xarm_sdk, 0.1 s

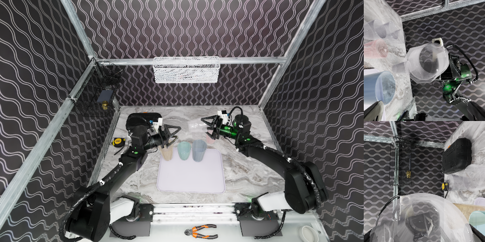R 355 -56 267, 46 88 -13, 4 -17 -99, 84. L 302 85 268, 43 -89 -10, -13 -17 98, 93. Camera -123 58 881, 63 0 -77, -1 -100 -1
right.set_servo_cartesian([354.9, -55.9, 267.0, -97.5, -6.2, -26.6])
right.set_gripper_position(757)
left.set_servo_cartesian([301.5, 84.8, 267.8, 96.0, -10.9, 24.8])
left.set_gripper_position(845)

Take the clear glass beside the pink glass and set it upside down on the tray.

right.set_servo_cartesian([351.2, -42.6, 278.1, -91.8, -4.6, -28.9])
right.set_gripper_position(720)
left.set_servo_cartesian([307.4, 86.5, 276.6, 92.0, -5.9, 28.0])
left.set_gripper_position(850)
